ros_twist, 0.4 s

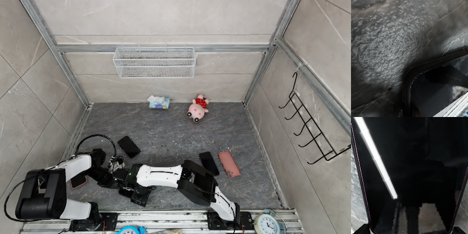R 110 85 25, -1 -2 -100, 95 -31 0, 72. L 148 223 19, -19 -51 -84, -24 -80 55, 11. Camera -117 -57 888, 64 -1 -77, -1 -100 0

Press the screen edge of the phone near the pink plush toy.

right_twist: {linear: {x: 0.000, y: 0.000, z: 0.000}, angular: {x: 0.00, y: 0.00, z: 0.00}}
right_gripper: {position: 0.072}
left_twist: {linear: {x: 0.000, y: 0.001, z: -0.004}, angular: {x: 0.01, y: 0.01, z: 0.01}}
left_gripper: {position: 0.011}
